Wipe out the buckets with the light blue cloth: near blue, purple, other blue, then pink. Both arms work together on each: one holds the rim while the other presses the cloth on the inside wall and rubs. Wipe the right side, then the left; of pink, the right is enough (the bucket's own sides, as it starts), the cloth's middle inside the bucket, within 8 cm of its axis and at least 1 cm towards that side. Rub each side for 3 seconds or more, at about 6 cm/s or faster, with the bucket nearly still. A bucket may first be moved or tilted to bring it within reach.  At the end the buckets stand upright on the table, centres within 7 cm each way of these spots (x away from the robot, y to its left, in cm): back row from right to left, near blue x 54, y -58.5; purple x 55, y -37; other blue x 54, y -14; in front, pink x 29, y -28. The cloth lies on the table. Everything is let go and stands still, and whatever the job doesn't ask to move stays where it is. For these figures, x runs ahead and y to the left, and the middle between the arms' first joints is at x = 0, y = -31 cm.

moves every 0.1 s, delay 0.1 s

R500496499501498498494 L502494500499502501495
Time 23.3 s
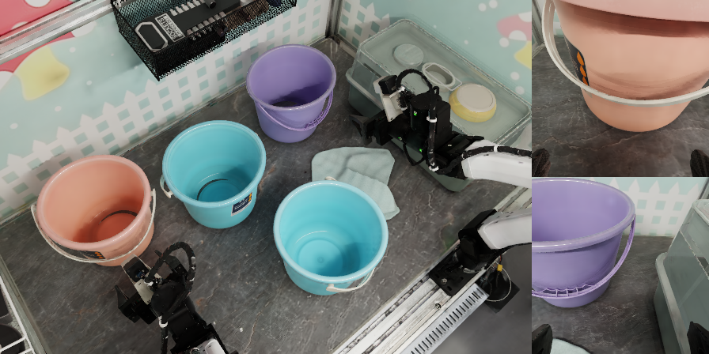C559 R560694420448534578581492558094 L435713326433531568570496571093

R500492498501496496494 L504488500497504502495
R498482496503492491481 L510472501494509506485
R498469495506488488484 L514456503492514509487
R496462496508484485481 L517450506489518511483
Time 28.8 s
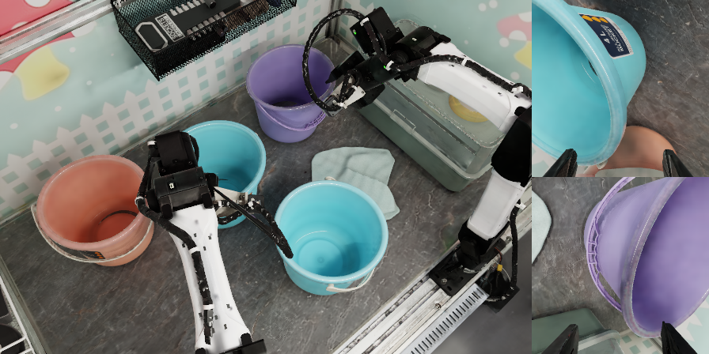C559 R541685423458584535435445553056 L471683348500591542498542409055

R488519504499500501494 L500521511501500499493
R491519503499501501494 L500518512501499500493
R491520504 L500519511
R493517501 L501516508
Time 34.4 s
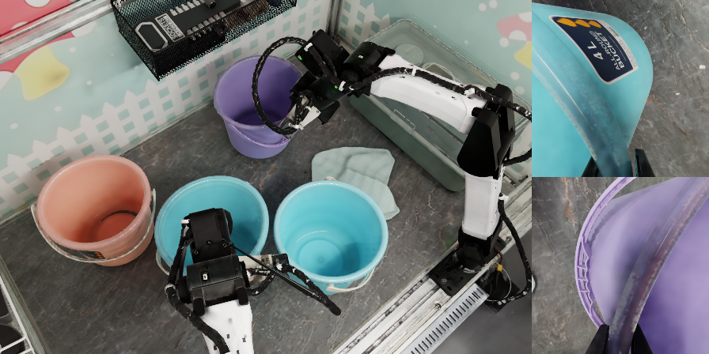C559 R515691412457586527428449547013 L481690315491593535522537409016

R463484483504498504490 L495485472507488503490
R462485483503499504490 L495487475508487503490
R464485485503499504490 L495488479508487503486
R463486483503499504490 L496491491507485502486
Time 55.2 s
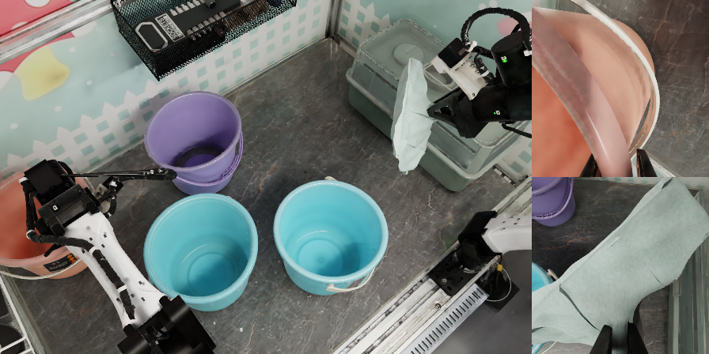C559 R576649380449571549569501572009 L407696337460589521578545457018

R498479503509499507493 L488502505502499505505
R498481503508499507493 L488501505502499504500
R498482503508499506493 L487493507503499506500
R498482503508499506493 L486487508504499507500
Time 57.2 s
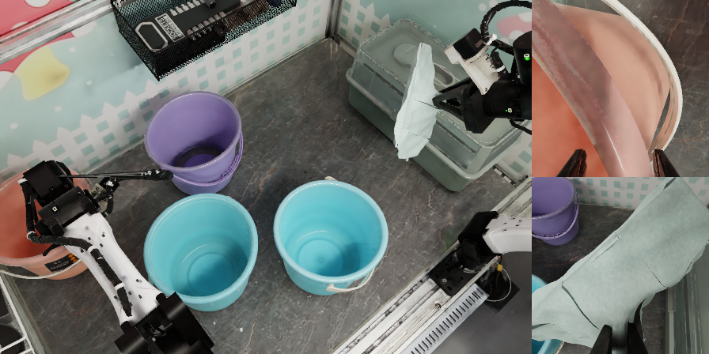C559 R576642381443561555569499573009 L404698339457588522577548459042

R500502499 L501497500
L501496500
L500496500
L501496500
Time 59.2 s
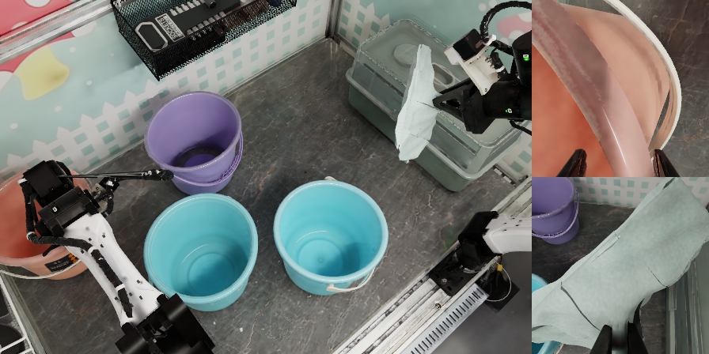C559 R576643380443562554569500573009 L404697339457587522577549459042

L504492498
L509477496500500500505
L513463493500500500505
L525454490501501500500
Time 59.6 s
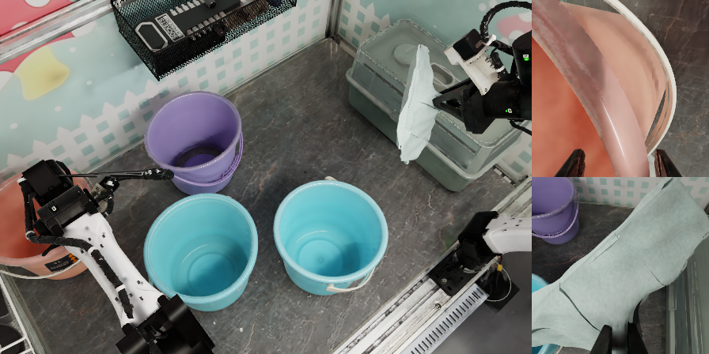C559 R576643380443562554569500573009 L405696338458588521578547458044

L537455487501503500500
L548471485500504499500
L550484485499505499500
L549498486499505499500
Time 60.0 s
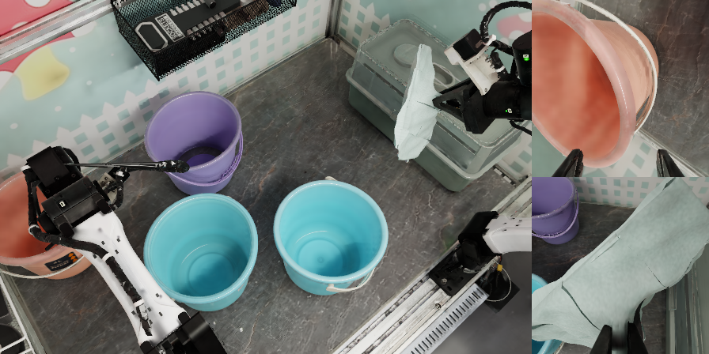C559 R576643380443562554569500573009 L413682336456586525575550457046

L532503492499503499500
L529503495501503500500
L530499497503503501500
L539500493502504501500
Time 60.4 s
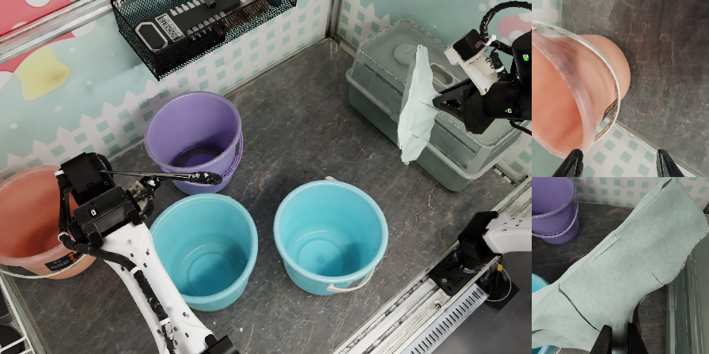C559 R576643380443562554569500573009 L428681331460588526572548450046

L531495497503503501500
L529494497504502502500
L531498496503502501500
L538502492501503501500
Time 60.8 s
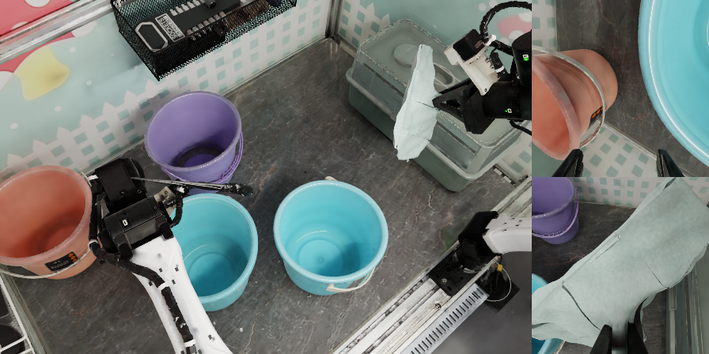C559 R576643380443562554569500573009 L440680329461587529568549446046

L530500495502503501500
L529498495502502501500
L532500494502502500500
L537502492501503500500
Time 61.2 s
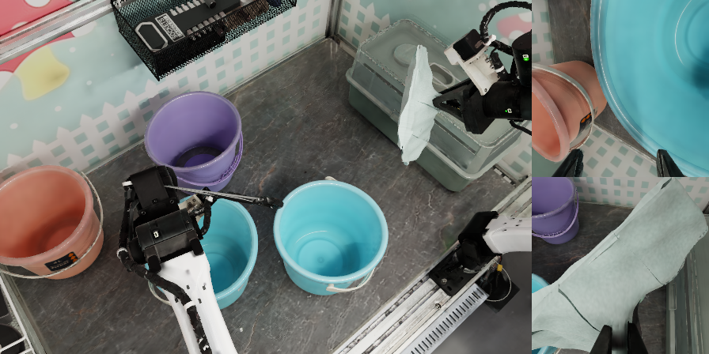C559 R576643380443562554569500573009 L451679327462586532565550442046

L531502494
L530501492501502500500
L532503491500502500500
L539506488499502500500
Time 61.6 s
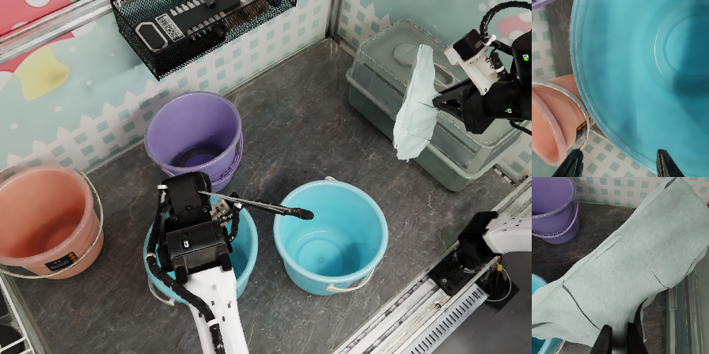C559 R576643380443562554569500573009 L463678326463586537560552439046

L530504490
L528504489500500500500
L530505489500501500500
L538506487499502500500
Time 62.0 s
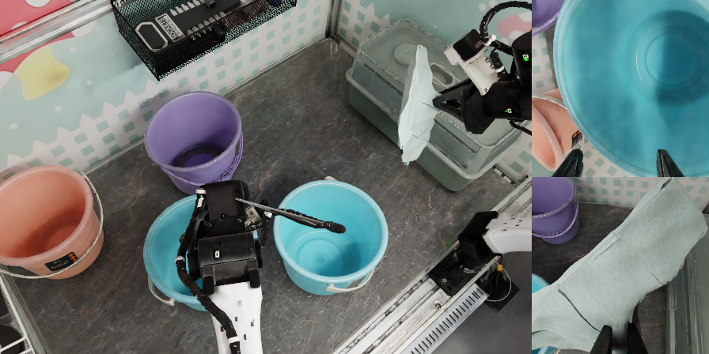C559 R576643380443562554569500573009 L473677324465585539557552437046

L530505490
L527505490499500500500
L529506489499500501500
L537506487499502501500
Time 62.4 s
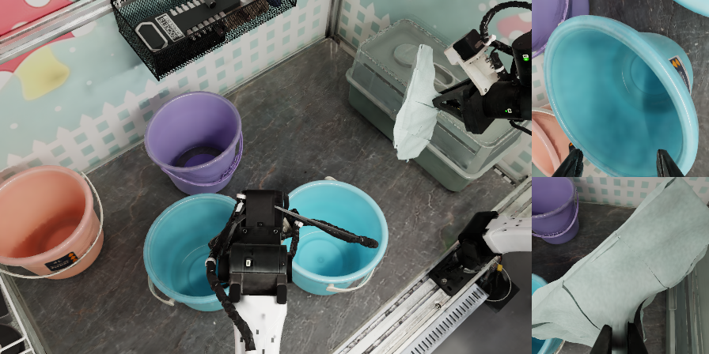C559 R576643380443562554569500573009 L487678322468585542552553433046

L528505489
L525505489500499501506
L527506489499499502506
L535506487499501502500
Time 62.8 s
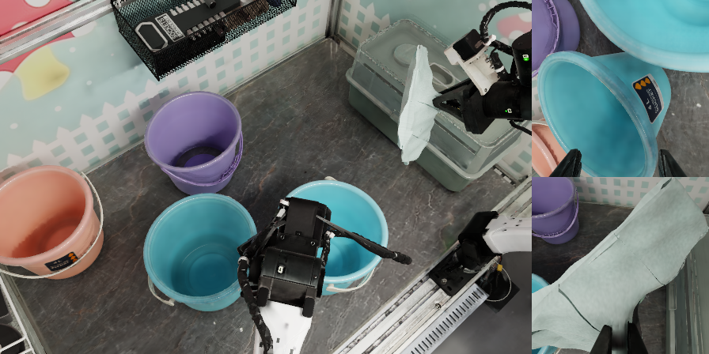C559 R576643380443562554569500573009 L499678319471585545547553430050

L526506490
L524506491500498502500
L527506492500499502500
L536506492500501502500
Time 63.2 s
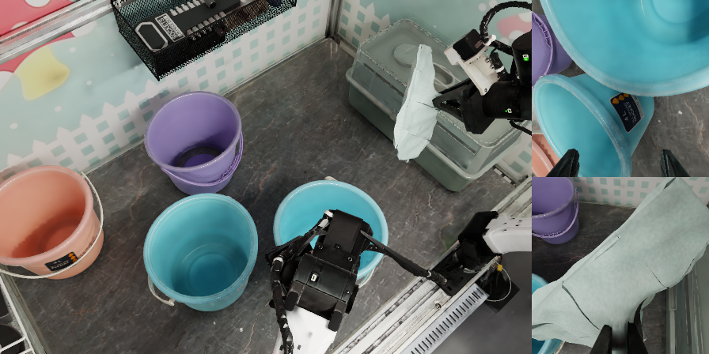C559 R576643380443562554569500573009 L510678316473584547543554427052

L527505495
L526503496500499502500
L529501495501499502500
L537501494501501502500
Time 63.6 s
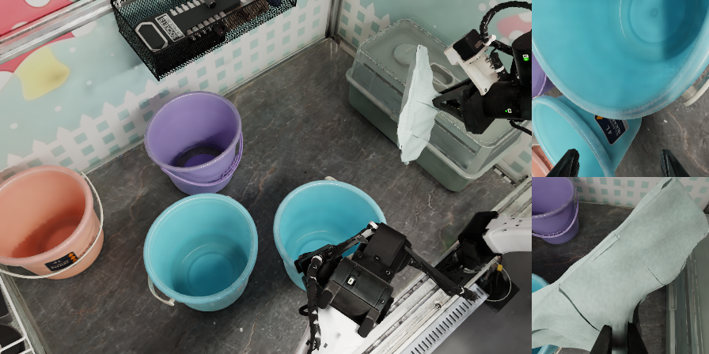C559 R576643380443562554569500573009 L522679313476585548539553425052

L527502496
L522503496501499502505
L519502497501499503505
L522501497502500503500
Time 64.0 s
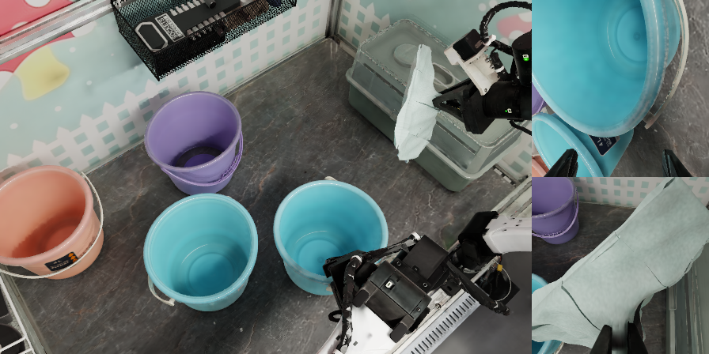C559 R576643380443562554569500573009 L532680311478584549535554423055

L521502498
L515503499501499502500
L510502500501499502500
L508501500501499503500
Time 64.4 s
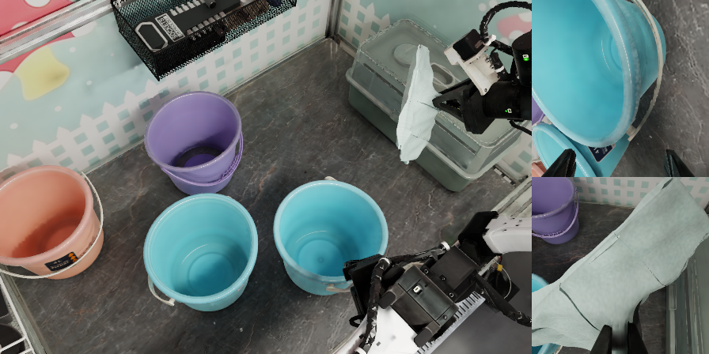C559 R576643380443562554569500573009 L540680310480584550533554422056

L508501500501499503500
L508502500501499503500
L507503500501499503500
L507503501501499503500
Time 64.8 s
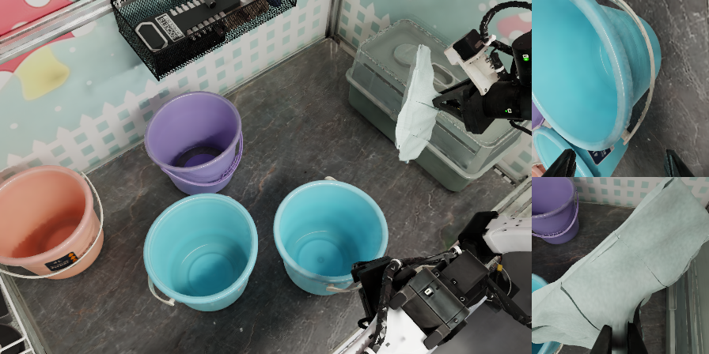C559 R576643380443562554569500573009 L543680309481584551531554422056

L505502502501498503500
L503502502501498503500
L500502502501498503500
L499502502501498503500
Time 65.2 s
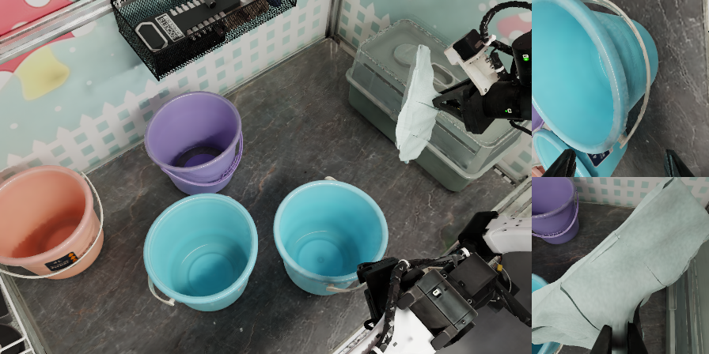C559 R576643380443562554569500573009 L545680309481584551531554422056

L499502502501498503500
L499502502501498503500
L499502502
hold
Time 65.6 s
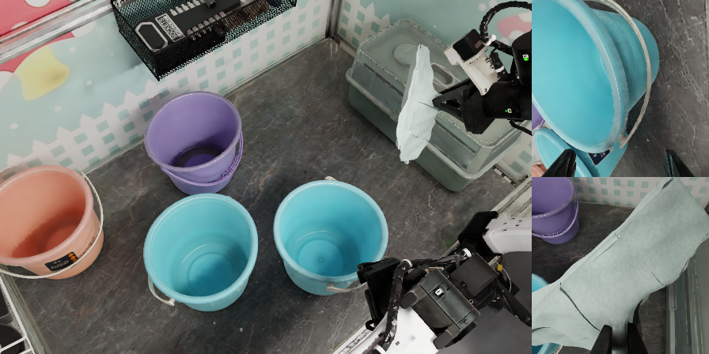C559 R576643380443562554569500573009 L545680309479584551531555423056

hold
hold
hold
hold
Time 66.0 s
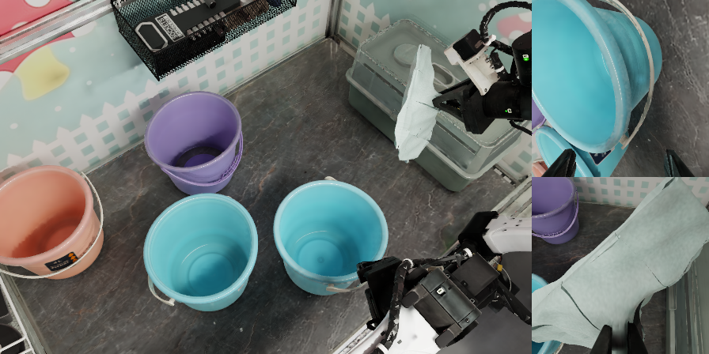C559 R576643380443562554569500573009 L545680310478583552531556423056

hold
hold
hold
hold
